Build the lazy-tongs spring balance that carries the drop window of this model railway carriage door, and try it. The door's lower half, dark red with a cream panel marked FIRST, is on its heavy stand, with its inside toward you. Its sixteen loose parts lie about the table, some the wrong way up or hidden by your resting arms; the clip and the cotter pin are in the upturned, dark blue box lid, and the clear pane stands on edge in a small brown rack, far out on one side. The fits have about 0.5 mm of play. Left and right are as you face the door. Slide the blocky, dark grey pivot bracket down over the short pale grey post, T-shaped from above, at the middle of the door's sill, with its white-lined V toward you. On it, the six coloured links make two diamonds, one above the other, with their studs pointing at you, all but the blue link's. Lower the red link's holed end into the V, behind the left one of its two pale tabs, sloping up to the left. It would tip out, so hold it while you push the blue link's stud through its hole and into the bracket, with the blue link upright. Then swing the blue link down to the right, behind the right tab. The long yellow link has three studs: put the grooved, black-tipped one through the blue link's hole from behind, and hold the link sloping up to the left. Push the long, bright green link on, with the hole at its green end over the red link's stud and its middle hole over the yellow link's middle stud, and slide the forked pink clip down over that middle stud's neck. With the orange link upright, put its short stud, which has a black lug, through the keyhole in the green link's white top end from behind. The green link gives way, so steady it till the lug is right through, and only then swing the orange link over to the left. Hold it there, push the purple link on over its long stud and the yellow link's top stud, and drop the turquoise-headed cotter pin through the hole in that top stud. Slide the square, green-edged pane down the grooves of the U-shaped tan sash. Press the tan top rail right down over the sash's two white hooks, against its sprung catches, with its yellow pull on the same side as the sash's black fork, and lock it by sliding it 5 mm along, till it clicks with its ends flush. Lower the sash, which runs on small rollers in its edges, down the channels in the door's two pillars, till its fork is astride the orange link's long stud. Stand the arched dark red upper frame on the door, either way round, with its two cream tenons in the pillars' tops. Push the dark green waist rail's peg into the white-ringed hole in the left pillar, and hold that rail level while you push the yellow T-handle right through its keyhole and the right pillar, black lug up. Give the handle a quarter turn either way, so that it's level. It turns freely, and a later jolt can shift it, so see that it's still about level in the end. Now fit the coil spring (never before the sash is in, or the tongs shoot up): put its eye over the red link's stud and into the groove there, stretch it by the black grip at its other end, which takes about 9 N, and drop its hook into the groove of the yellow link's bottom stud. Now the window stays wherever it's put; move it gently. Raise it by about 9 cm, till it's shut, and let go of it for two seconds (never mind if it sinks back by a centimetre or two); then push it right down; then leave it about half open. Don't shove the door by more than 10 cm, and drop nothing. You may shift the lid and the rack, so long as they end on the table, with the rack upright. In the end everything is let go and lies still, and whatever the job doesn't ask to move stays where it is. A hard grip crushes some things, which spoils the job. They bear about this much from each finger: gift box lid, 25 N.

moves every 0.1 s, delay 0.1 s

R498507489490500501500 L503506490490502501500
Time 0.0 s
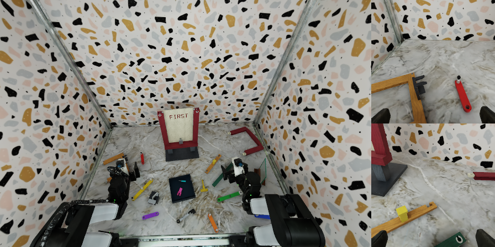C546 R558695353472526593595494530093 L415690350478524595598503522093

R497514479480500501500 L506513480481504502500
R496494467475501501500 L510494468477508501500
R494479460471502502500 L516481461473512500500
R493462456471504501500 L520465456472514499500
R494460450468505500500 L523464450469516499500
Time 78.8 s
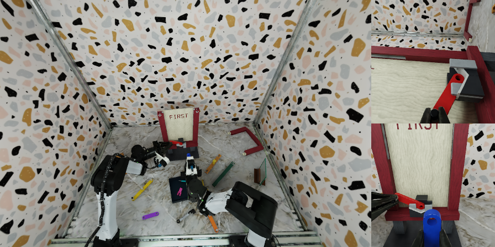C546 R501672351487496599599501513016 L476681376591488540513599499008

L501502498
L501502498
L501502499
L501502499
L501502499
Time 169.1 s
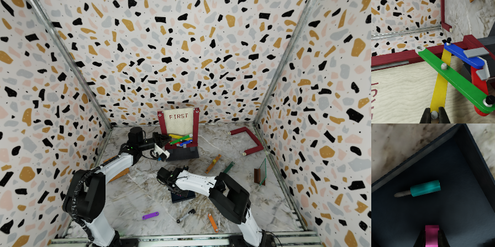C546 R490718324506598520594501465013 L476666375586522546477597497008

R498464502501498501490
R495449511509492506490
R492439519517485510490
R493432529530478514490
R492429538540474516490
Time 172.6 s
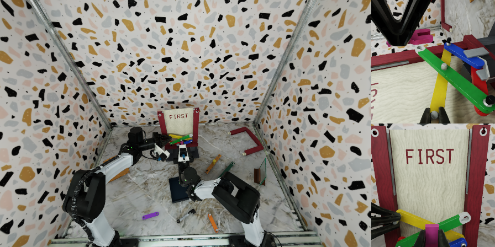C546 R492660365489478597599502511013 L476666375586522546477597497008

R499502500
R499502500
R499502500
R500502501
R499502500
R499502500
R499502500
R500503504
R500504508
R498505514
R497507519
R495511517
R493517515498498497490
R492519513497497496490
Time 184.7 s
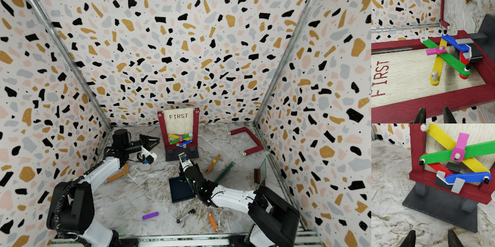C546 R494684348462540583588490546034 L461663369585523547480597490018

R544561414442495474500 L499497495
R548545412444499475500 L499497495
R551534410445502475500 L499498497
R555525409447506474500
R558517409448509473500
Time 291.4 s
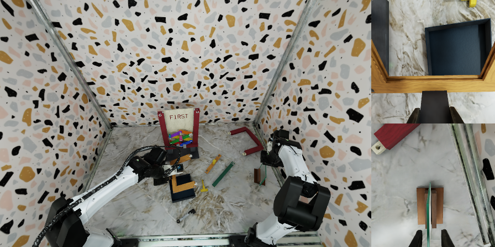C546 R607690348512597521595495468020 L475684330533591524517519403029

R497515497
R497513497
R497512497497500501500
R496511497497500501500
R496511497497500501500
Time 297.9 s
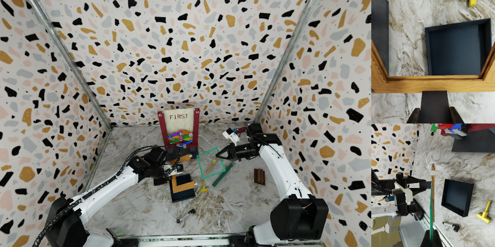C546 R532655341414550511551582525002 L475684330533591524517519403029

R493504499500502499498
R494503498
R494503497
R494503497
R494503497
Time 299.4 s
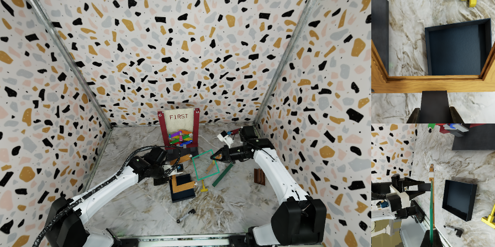C546 R527659340414550512551583523002 L475684330533591524517519403029

hold
hold
hold
hold
hold
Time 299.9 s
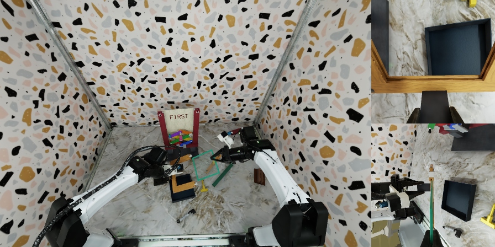C546 R527659340415551513552582524002 L475684330533591524517519403029

hold
R499500499
R498500499
R498500499
hold
R499499500
R499500500
hold
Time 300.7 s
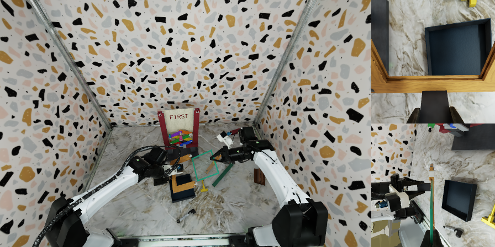C546 R526659340415551512552582523002 L475684330533591524517519403029

R499500500
R499500500
R498500500
hold
R499500500
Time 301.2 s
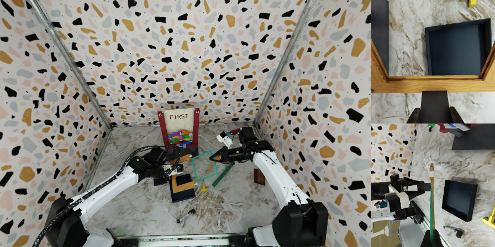C546 R526659340415551513552582523002 L475684330533591524517519403029

R499500500
R499501500
hold
R499501500
hold
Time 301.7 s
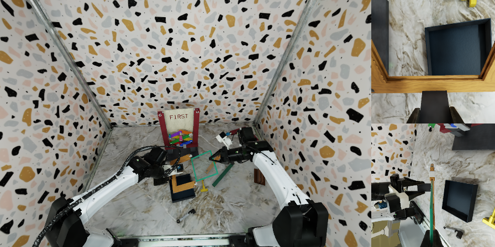C546 R525659340415551513552582524002 L475684330533591524517519403029

hold
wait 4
R499500500
R498500500
R498501500
hold
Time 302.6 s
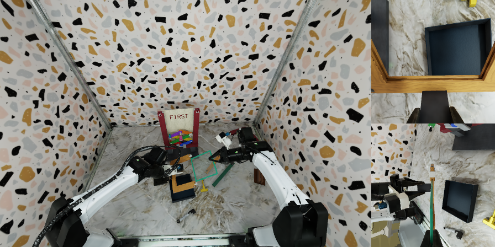C546 R525659340415551513552582524002 L475684330533591524517519403029

R499501500
R499501501
hold
R498501501
hold
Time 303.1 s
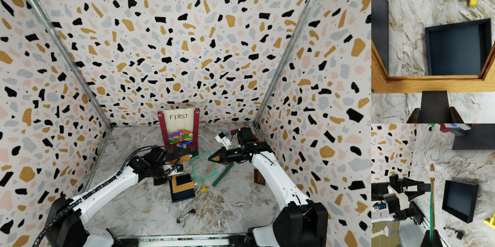C546 R524660340415551513552582524002 L475684330533591524517519403029

hold
R499500501
R499500501500499500498
R499500502
R499500502
R498500502501499500498
R498500503
R498501503
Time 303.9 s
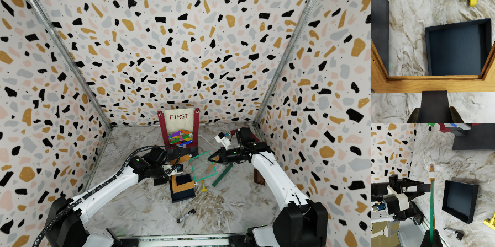C546 R524660340415551513552582524002 L475684330533591524517519403029

R498501503
R498501503
R498501503501498500498
R498501503
R498501502
R498501502
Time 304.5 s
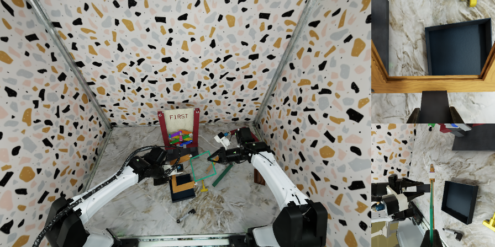C546 R523660340415551513553581525002 L475684330533591524517519403029

R499500502
R499499502
R499499502
hold
hold
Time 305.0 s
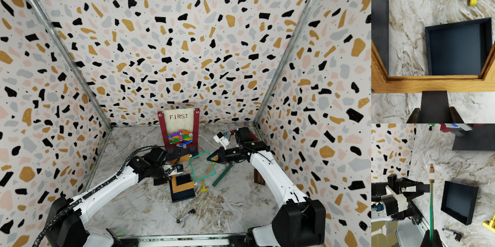C546 R523661340415551512552581525002 L475684330532592524517519403029

hold
R499500500499501501498
R499500500
R498500500
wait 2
R498501499
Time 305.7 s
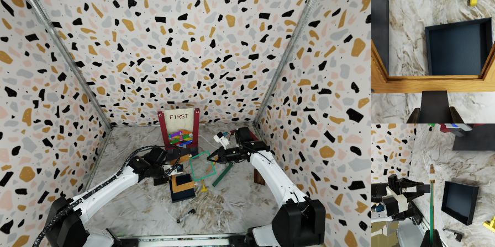C546 R523661341415551512552582525002 L475684330532592524517519403029

R498501499
R497501499
R497502498
R498502498
R499501497500501500498
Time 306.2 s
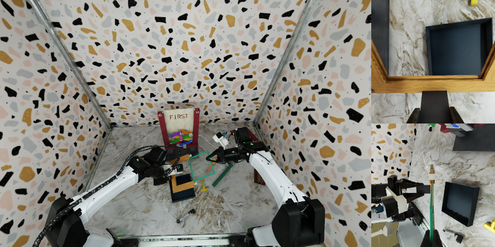C546 R522661341415551512552582525002 L475684330532592524518519403029

R500501497
R500500497501501500498
R500500497
R500500497502502500498
R499500497
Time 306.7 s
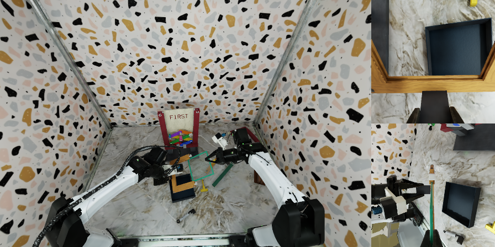C546 R521662340414550512552582524002 L475684330533592524518519403029

R499500497502502500498
R499501498
R498501497502502500498
R498501497503502500498
R497501497503502500498
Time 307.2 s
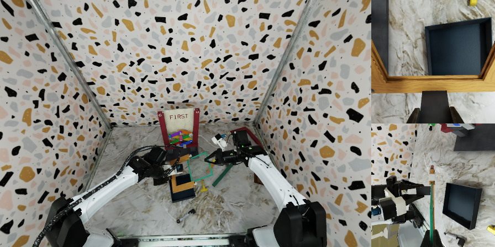C546 R520663340414549514551582524002 L475684330532592524517519403029

R498501497
R498501497
R498500497
R499500497502502499498
R500499497
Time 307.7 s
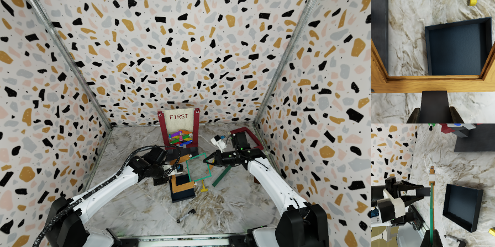C546 R519664339414549515551582524002 L475684330532592524517519403029

R501499498
R501499498
R501499498
R502499498
R502499498
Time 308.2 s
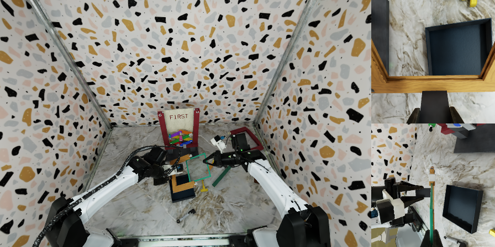C546 R518664339414549517552582525002 L475684330533591524517519403029

hold
hold
L498501499
L498501499
L498501499
L498501499
L498501499
L498501499
L498501500
L498501499
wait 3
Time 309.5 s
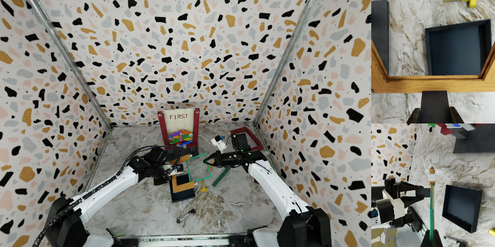C546 R519664339415549518552582525002 L476684330533591524517519403029

hold
hold
hold
R499500500500499500526
R499500501500499500526
R500500501499500501519
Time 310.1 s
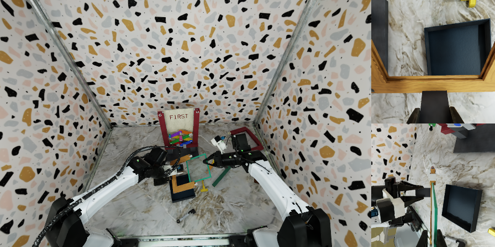C546 R519664338415549517552581526018 L475685329532592524517519403029

L502497501
R500501502 L503496502
R500501502 L504496502
R498502504 L504496502
R496502507 L504496502
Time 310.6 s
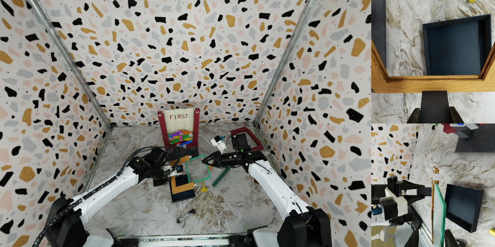C546 R518664338414549516551581527027 L475685329531592523517519403029

R496502507 L503497502
R495503510 L503497502
R493502511 L503497502
R492502513501501499500 L503497502
R491501514 L503497502
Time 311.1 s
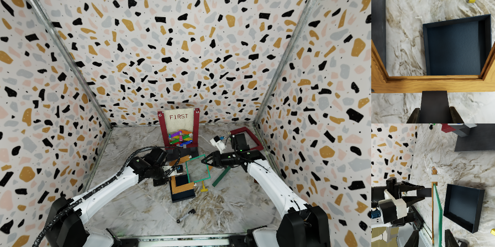C546 R517665339414549516551583524027 L475685329531592523517519403029

R492500516502502499500 L503497502
R495501514503502499500 L502498502
R495502514503503498500 L502498501
R494503514502502498500
R492504514502502498500
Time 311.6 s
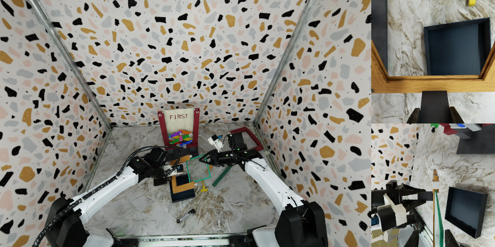C546 R515664341414548516550583524027 L475684329533592524517519403029

R492505515502502498500
R493504514502503498500
R492504513502503498500
R492505512502502498500
R491506511502502498500
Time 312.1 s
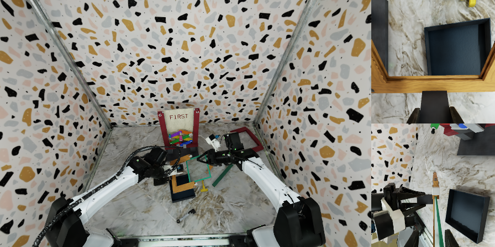C546 R512666342414548516551583524027 L475684329533591524517519403029

R492508511502502498500
R493507510502503499500
R493509509502503498500
R493512508501502498500
R492514507500502498500
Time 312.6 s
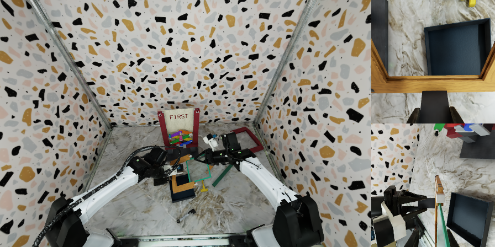C546 R509666343414548516550583526027 L475684329533591524517519403029

R493515507500502498500
R493515506499502498500
R493515506500503497500
R494514506500503497500
R494515505500503497500
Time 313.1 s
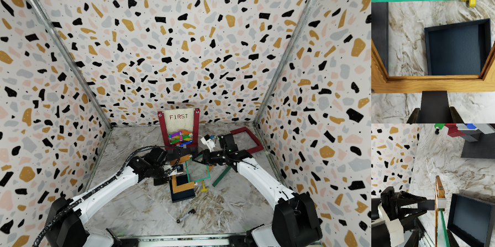C546 R506668343414548516550583526027 L476684329533591524517519403029

R494514506500503498500
R493515506500502498500
R492515507
R491515507500502498500
R492515506500503498500
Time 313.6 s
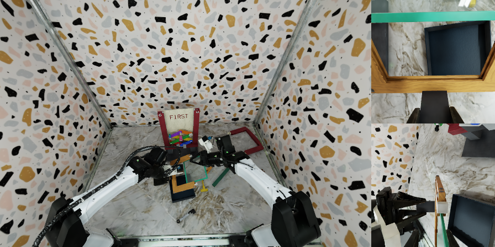C546 R504669343414548516550583526027 L476684329533591524517519403029

R494513506500503498500
R494513507500503498500
R494513507500503498500
R492514507500503498500
R492515506500503498500
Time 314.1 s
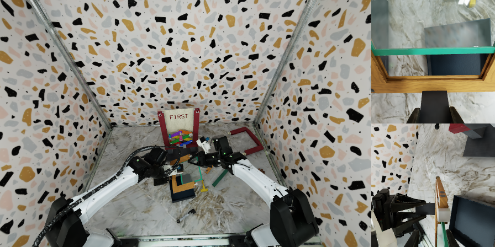C546 R501671342414548515550583525027 L476684329533591524517519403029

R492515506501503498500
R492515507501503498500
R494513507501503498500
R494513508501503498500
R494513507500503498500
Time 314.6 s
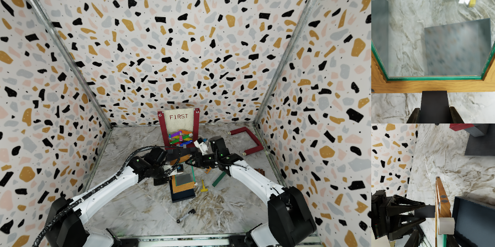C546 R498673342414548515550583525027 L476684329533591524517519403029

R493514506500503498500
R492515506500503498500
R494514506501503498500
R495513507501503498500
R497511507501503498500
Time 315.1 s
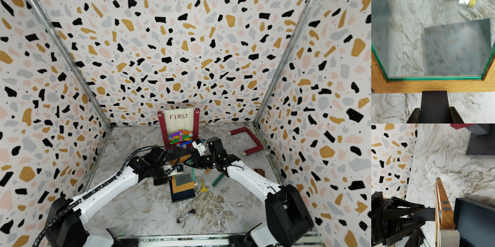C546 R496675342414548515550583525027 L476684329533591524517519403029

R498510507501503498500
R499510506500502498500
R499510506500502498500
R499510506500502498500
R499508505
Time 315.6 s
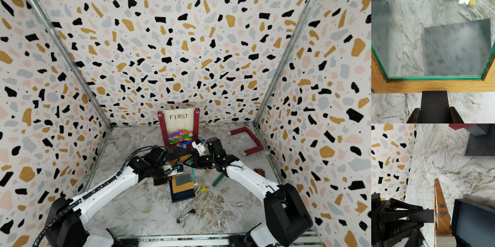C546 R495676343414549516551582524027 L476684329533591524517519403029

R499504503
R500502501
hold
hold
hold
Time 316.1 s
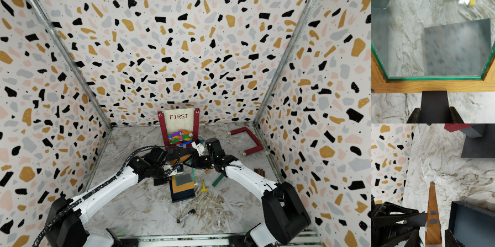C546 R495677344415550517553582524027 L476684329533591524517519403029

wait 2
R505498500
R509497500
R517492498499500499500
R524488495
R532480493499498500500
R537471491500497501500
R542465492 L498491503502493498490
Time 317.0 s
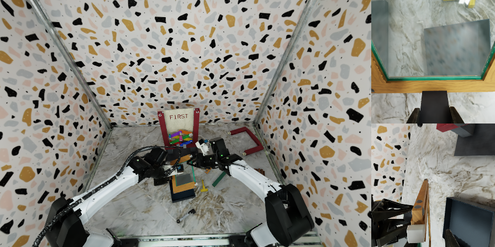C546 R502677344416551517554581521028 L476684329533591524517519403029

R542461491501496501500 L497480506504487495490
R537464490502497501500 L497457512510477489490
R529467488502496502500 L498436518515469484490
R515476487501496502500 L501420526520463479490
R506480489502496502500 L506412532524460476490
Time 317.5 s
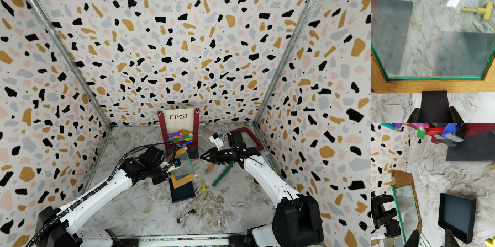C546 R518668346417552520555581521028 L474674331534586537539524411029

R500484490502496502500 L508413538525458475490
R500483492502497503500 L508415541525457474490
R500483493503497503500 L509418545526456473490
R500482494503497503500 L510421548526455473490
R500484495503498502500 L513429552526455474490
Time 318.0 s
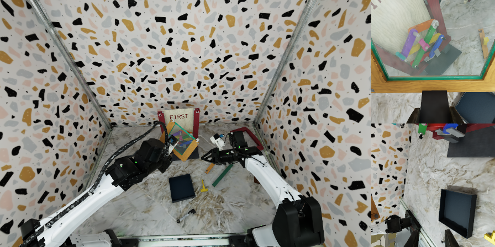C546 R518666344416551518554581522028 L480643342529562573579527446029

R500489498 L513434553525455474490
R501497499 L514437552525457474490
L515439550525459475490
R501502501 L513450540521467479490
R500502501 L511462531516475483490
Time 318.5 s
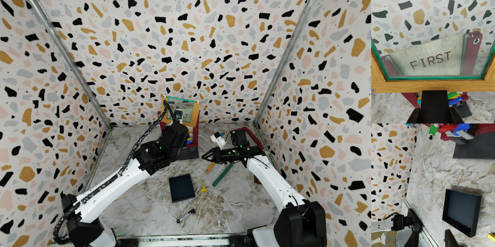C546 R518662343415549518552582525028 L491622361504535594599510493029

R500502501 L501478516510483490490
R500502501 L497487507507488495490
R500502501 L494496501504492499490
R500502501 L496499501503494500490
R500502501 L498499501502496501490
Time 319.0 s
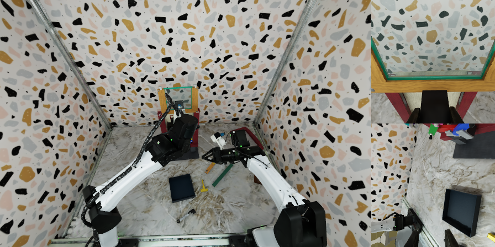C546 R518662343415549518552582525028 L493615367493526596600498508029

L499500501502496501490
R500502501 L500500501502497501490
hold
L501501502
L501502502
